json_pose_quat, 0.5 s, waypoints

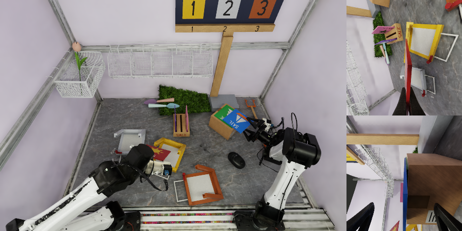R 444 -346 107, 76 65 0, 0 0 -100, 91. L 207 159 222, 69 -24 -68, -65 20 -73, 3. Camera -117 64 877, 63 -1 -77, -1 -100 0
{"right": {"position": [0.444, -0.346, 0.107], "rotation": [0.641, -0.642, 0.297, -0.298], "gripper": 0.091}, "left": {"position": [0.207, 0.159, 0.222], "rotation": [0.227, -0.541, 0.741, -0.326], "gripper": 0.003}}

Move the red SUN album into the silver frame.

{"left": {"position": [0.291, 0.299, 0.219], "rotation": [0.269, -0.641, 0.665, -0.274], "gripper": 0.000}}
